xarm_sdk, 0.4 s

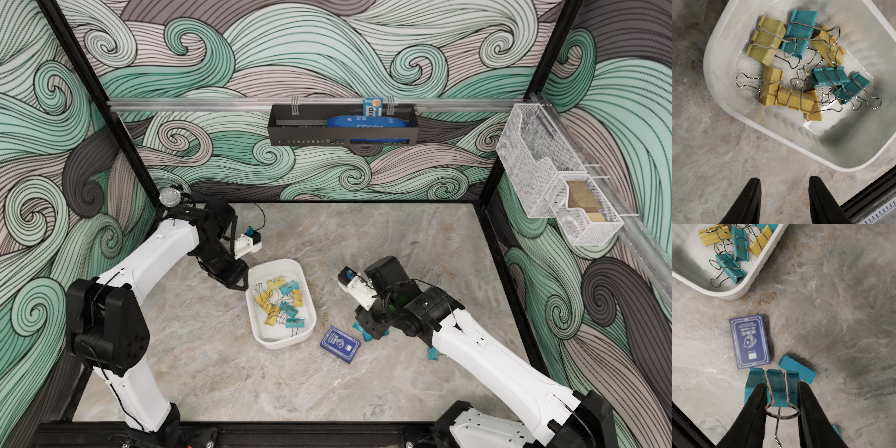R 235 -120 179, 43 36 -83, 75 -66 10, 20. L 327 187 142, -1 -24 -97, -57 -80 20, 36. Camera -134 -60 893, 66 0 -75, 0 -100 0
right.set_servo_cartesian([234.6, -120.4, 179.4, 172.9, -33.5, 52.6])
right.set_gripper_position(179)
left.set_servo_cartesian([327.2, 187.1, 141.9, 168.4, -7.3, -34.2])
left.set_gripper_position(325)

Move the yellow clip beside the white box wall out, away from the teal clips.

right.set_servo_cartesian([198.3, -182.6, 173.1, 177.5, -32.0, 47.0])
right.set_gripper_position(0)
left.set_servo_cartesian([344.5, 152.6, 142.7, 163.6, -9.0, -43.2])
left.set_gripper_position(328)
